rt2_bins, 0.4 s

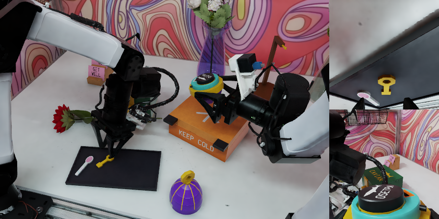R 302 -95 189, 43 90 2, 90 -43 -1, 80. L 182 131 43, -30 18 -94, -50 -87 0, 37. Camera -243 -130 566, 74 20 -64, 26 -97 0

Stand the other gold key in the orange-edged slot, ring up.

0 128 128 128 128 128 128 145 126 130 121 127 129 130 153
